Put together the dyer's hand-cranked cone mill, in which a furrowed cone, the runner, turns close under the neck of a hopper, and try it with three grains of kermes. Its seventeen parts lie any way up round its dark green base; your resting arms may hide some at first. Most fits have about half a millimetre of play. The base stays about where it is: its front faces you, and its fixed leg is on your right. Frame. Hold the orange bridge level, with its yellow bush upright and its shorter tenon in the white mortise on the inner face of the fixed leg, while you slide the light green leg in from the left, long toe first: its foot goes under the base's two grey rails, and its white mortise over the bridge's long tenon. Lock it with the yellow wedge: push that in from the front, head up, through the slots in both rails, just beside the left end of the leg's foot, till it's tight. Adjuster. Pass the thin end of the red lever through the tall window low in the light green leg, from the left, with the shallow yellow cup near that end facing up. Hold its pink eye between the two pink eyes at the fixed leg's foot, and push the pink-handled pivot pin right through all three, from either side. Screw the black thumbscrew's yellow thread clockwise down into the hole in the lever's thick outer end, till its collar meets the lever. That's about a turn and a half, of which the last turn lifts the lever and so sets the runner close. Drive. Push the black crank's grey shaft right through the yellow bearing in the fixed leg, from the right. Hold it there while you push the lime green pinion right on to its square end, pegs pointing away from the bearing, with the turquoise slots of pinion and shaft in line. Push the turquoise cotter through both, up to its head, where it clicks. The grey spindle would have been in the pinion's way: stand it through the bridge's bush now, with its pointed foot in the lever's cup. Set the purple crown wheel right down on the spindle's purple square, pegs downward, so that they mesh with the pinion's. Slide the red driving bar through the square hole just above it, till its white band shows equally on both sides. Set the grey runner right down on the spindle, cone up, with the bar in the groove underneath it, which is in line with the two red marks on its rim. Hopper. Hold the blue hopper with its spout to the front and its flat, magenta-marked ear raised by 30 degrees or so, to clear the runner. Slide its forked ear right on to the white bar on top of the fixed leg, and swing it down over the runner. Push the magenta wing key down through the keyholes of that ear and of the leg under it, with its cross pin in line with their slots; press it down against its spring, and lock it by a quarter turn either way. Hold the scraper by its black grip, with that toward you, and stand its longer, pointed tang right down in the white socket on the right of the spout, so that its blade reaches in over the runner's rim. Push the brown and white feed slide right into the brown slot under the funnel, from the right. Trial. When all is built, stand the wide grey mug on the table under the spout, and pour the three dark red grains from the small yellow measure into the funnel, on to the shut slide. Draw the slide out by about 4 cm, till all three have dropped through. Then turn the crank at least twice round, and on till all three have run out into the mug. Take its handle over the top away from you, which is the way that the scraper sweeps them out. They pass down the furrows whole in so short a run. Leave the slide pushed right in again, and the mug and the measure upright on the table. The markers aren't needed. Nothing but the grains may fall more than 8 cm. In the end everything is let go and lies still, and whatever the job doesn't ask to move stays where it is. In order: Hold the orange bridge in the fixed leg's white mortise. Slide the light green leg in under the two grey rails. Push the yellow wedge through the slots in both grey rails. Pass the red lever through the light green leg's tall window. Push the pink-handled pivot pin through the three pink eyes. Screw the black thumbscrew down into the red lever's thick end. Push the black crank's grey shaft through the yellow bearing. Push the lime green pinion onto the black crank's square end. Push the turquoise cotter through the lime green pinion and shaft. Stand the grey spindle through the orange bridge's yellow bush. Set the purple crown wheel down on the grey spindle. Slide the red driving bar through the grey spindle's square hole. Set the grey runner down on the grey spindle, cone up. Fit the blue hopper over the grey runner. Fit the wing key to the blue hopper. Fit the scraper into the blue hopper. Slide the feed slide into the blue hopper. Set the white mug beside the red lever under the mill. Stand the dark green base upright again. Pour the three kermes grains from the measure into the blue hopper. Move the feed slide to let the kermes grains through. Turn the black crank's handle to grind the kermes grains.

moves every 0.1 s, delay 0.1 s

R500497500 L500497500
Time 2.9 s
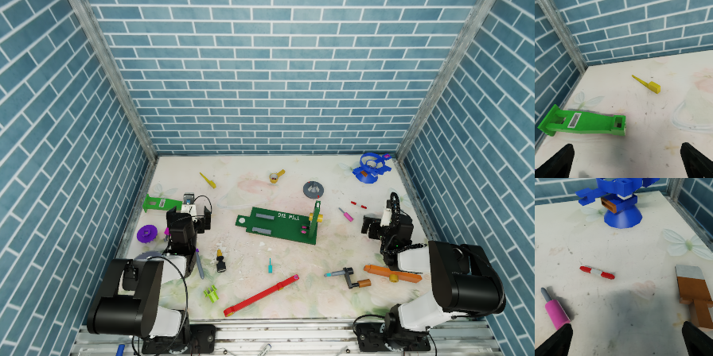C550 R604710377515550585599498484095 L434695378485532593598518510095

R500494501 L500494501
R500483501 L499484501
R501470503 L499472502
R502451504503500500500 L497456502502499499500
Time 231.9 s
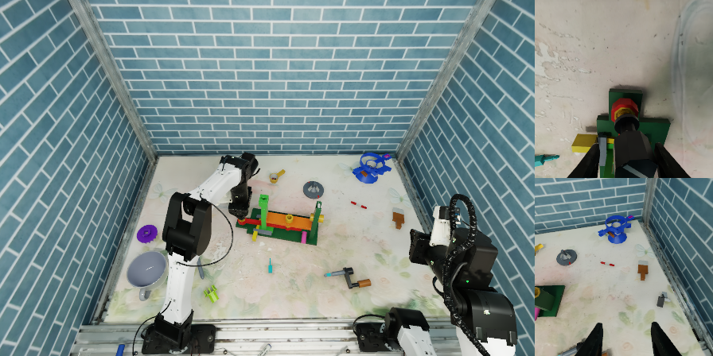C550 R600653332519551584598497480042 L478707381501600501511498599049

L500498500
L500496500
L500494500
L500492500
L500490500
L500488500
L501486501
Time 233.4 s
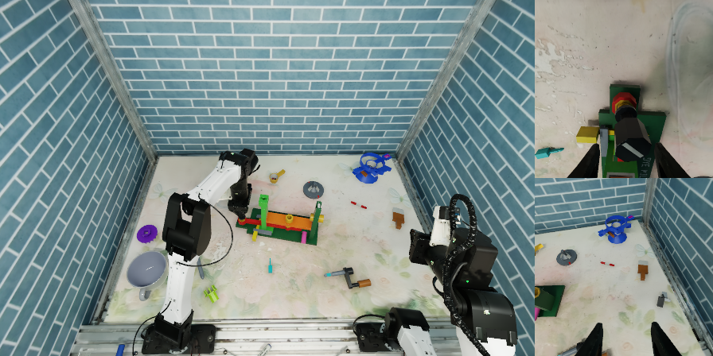C550 R600653332519551584598497480042 L478702381501600501512499599049

L497487499500495500500
L496488499501493500500
L496490498501492500500
L497490498501492499500
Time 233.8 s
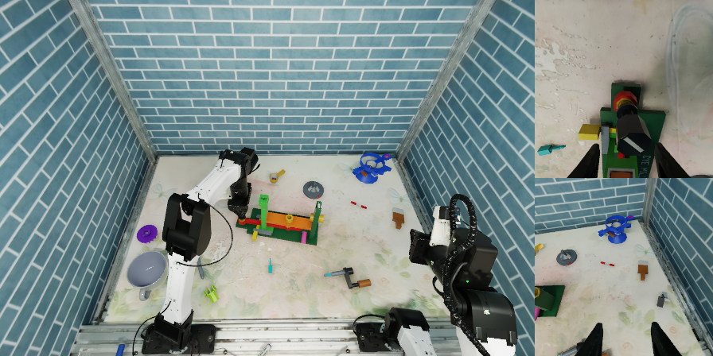C550 R600653332519551584598497480042 L478701380501600501510499599049

L498491498501493499500
L498491498501495499500
L499491498501496499500
L499491498501496499500
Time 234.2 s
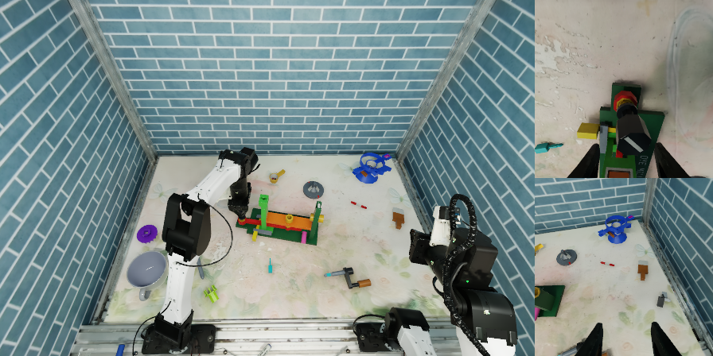C550 R600653332519551584598497480042 L478701380501600501507499600049

L499491498501496499500
L499492498501497500500
L499495498
L499499498
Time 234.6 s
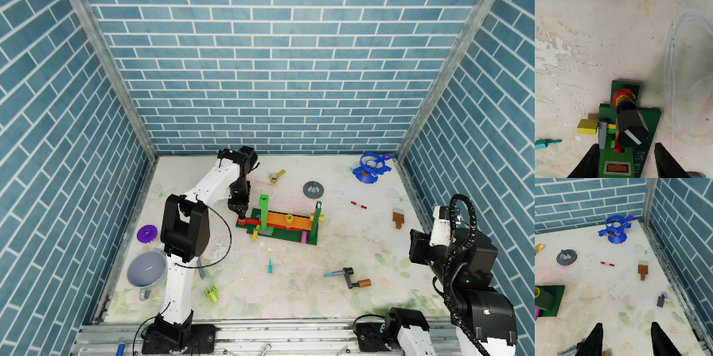C550 R600653332519551584598497480042 L478699381501600503505497600049

L499501498
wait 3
L499501500499506500500
L499501500499512500500
L500501501498529501500
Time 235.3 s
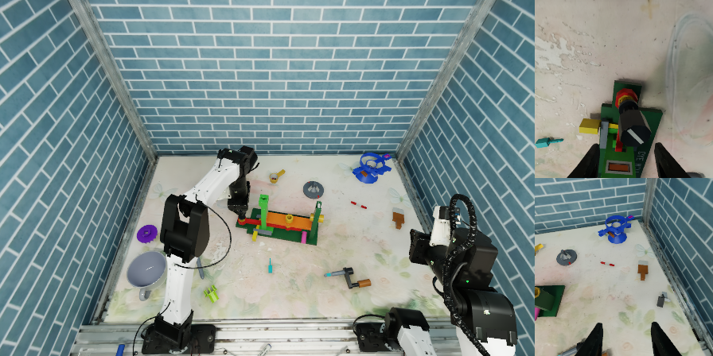C550 R600653332519551584598497480042 L478699380501600502504498600049

L500501503497544501500
L501502505496561500500
L502505506495573500500
L501511504493581500500
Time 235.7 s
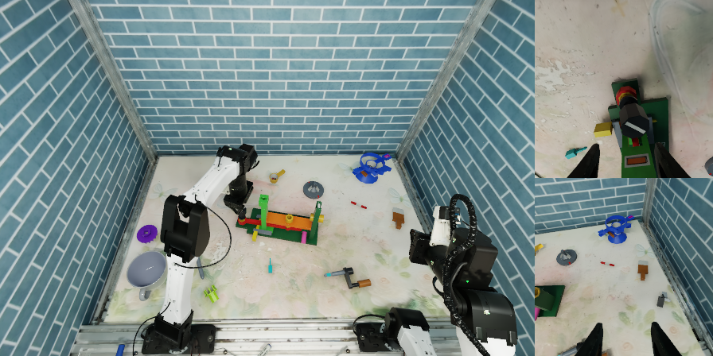C550 R600653332519551584598497480042 L478696380501600501543498590049

L501513503492585500500
L501512503492588499500
L502511504492589497500
L502511504492589496500
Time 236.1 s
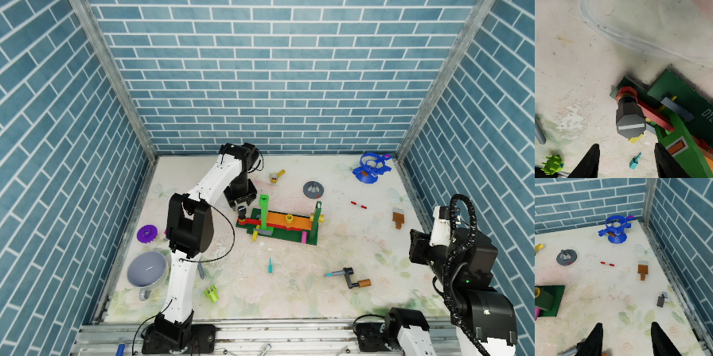C550 R600653332519551584598497480042 L478697379500600496590502543049

L502511504492589495500
L502513503492583494500
L501514503492577494500
L501519503493560495500
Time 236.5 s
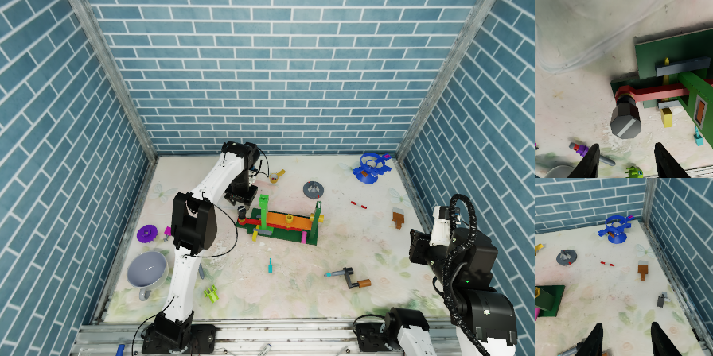C550 R600653332519551584598497480042 L477697379497599490590498456049

L501523504494545496500
L501526503495529497500
L501528503496518498500
L501527504496510498500
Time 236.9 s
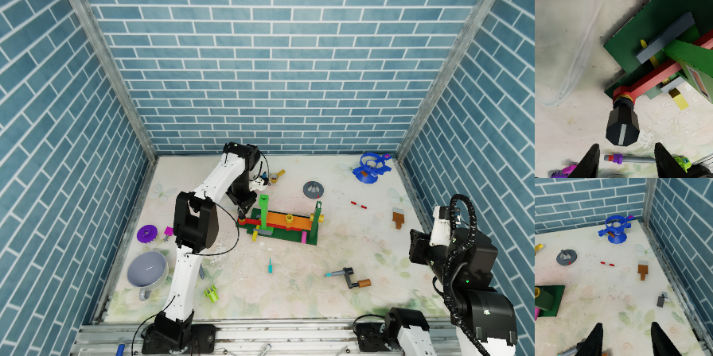C550 R600653332519551584598497480042 L477700379495599487564493423049

L502524506498506498500
L502520507499504498500
L503518506499503498500
L503516507499503498500
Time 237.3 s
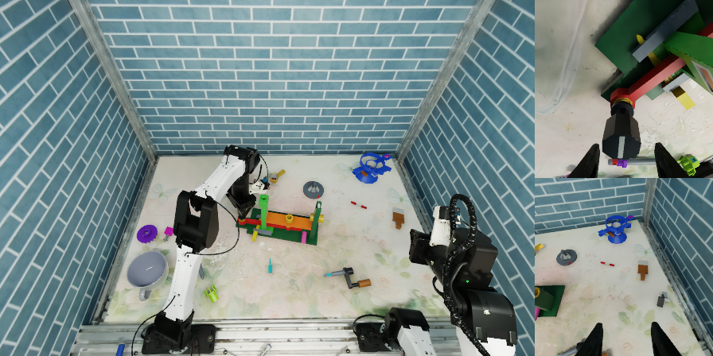C550 R600653332519551584598497480042 L476703378494599485560491420049

L503515507499502498500
L503515506
L503515506
L503512505
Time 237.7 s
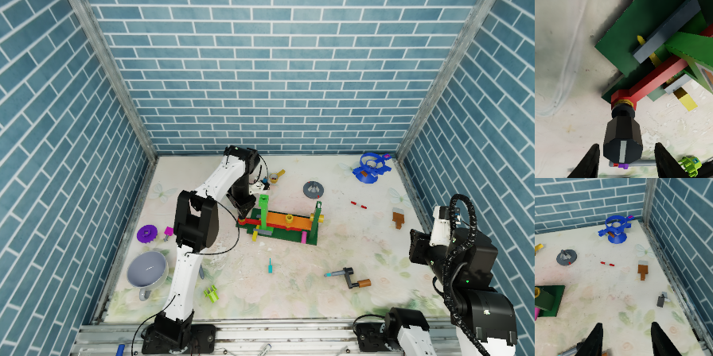C550 R600653332519551584598497480042 L476704379494599485559491420049

L503507504
L503501503
L503499502
L502498501
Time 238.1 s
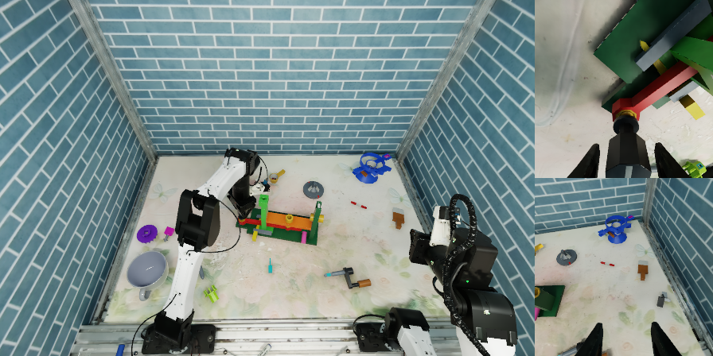C550 R600653332519551584598497480042 L476707379495599484558490419049

L501498501
hold
hold
hold
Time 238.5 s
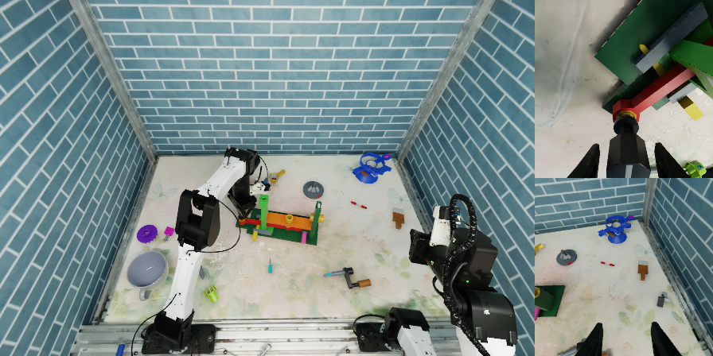C550 R600653332519551584598497480042 L477707380496599484558490419049

L500500499500500501491
L500500499500500501491
L500500499500500501482
L500500499500500501482
